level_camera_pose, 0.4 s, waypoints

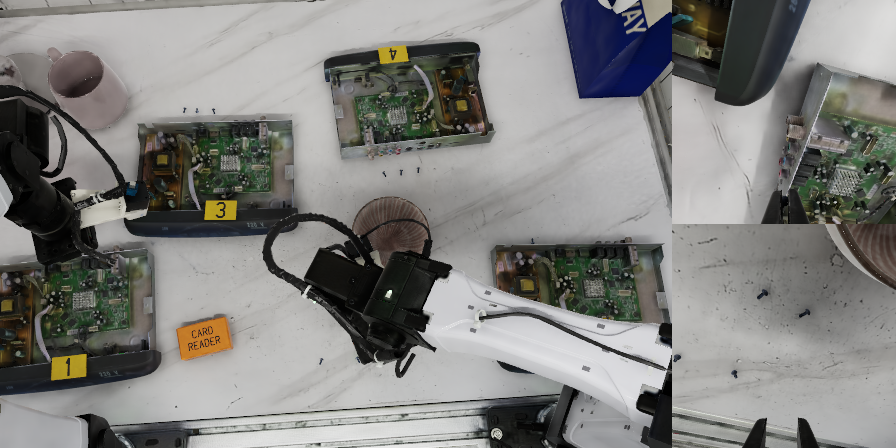R 65 755 102, 2 100 0, 93 -2 37, 18. L -351 755 230, 1 100 -2, 37 -3 -93, 4. Camera 833, 0 95 32, 100 0 0
R516689276502600500593498537018 L412689307501600498537497407004

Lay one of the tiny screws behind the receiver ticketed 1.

R507700270500600501592499540018 L399696312500600498540498409000
